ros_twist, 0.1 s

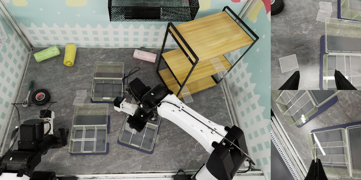R 216 -24 143, -15 35 -92, 82 -47 -31, 1. L 200 282 101, 57 -10 -82, 4 -99 15, 63. Camera -5 -3 863, 47 -5 -88, -2 -100 4

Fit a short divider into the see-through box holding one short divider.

right_twist: {linear: {x: -0.018, y: -0.023, z: -0.015}, angular: {x: -0.12, y: -0.23, z: 0.19}}
right_gripper: {position: 0.000}
left_twist: {linear: {x: 0.003, y: 0.084, z: -0.038}, angular: {x: 0.11, y: 0.21, z: 0.35}}
left_gripper: {position: 0.064}
